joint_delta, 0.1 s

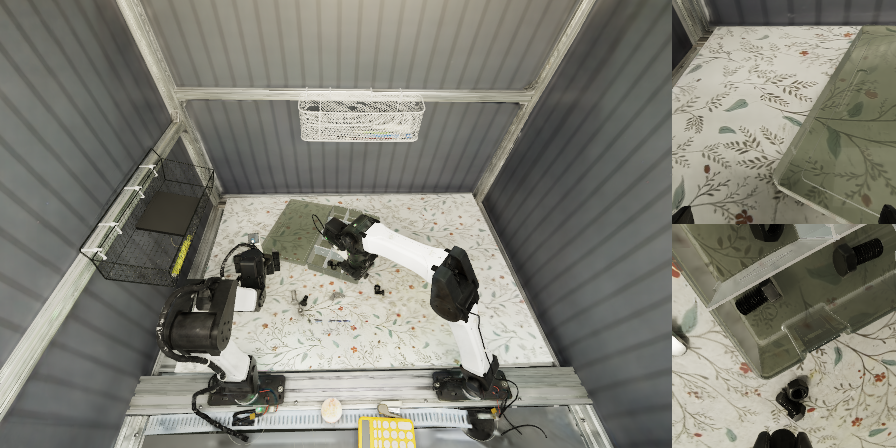R joints 47 124 111 -76 13 4, 310 -19 107, 16 -15 -98, 68 -70 21, 13. L joints -2 93 25 43 -13 0, 399 326 81, 89 19 -42, 16 -98 -9, 94. Camera -129 71 877, 63 -1 -77, -2 -100 0

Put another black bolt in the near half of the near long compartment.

R482530576458462625487
